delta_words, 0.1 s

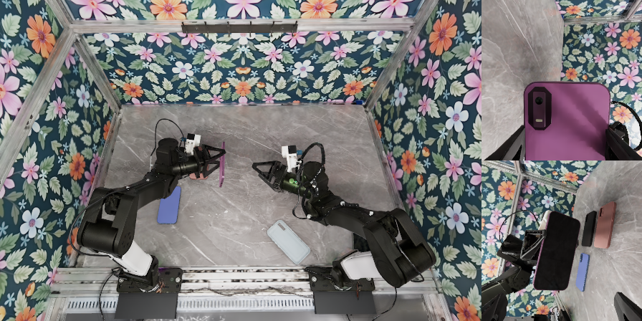R 56 776 421, -87 15 46, 26 95 18, 95. L -77 798 483, 90 24 38, 24 -97 4, 72. Camera 970, -1 86 51, 100 1 0

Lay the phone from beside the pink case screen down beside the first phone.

R right 26 down 46 near 41 tipnear 3 ccw 6 tipright 15 open 1 L left 28 down 27 near 14 tipnear 3 ccw 6 tipleft 14 close 17
